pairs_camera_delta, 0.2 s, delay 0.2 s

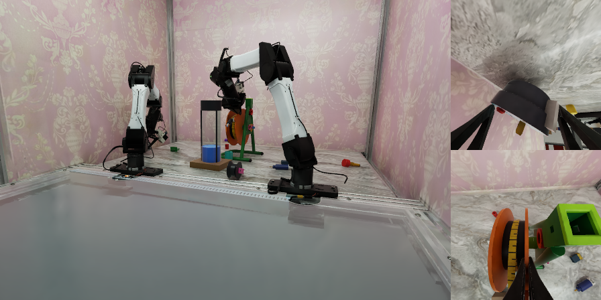R 62 -172 1195, 34 57 75, 89 5 -44, 5. L -414 -24 1322, -30 95 -5, 68 18 -71, 93. Camera 273, 0 -98 -19

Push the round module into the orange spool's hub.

R: position x=+0 y=+0 z=+0 rotation rx=+0.1 ry=-0.1 rz=-0.1 grip=-5 | L: position x=+4 y=+6 z=-2 rotation rx=-0.5 ry=+0.3 rz=-1.4 grip=+1
